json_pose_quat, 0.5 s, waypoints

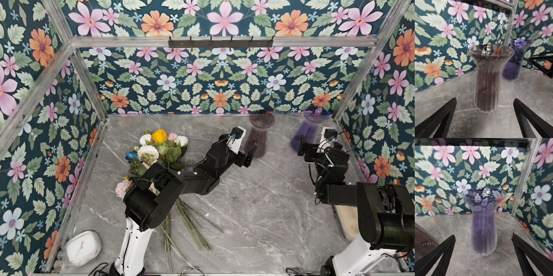R 462 -345 166, 99 -8 -10, -8 -100 -1, 94. L 458 -74 157, 77 -63 -13, -63 -77 1, 94. Camera -119 61 886, 63 0 -77, 0 -100 0
{"right": {"position": [0.462, -0.345, 0.166], "rotation": [0.026, 0.742, -0.033, 0.669], "gripper": 0.094}, "left": {"position": [0.458, -0.074, 0.157], "rotation": [0.225, 0.708, -0.251, 0.621], "gripper": 0.094}}

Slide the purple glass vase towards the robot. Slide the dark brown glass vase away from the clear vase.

{"left": {"position": [0.459, -0.080, 0.166], "rotation": [0.229, 0.698, -0.253, 0.630]}}
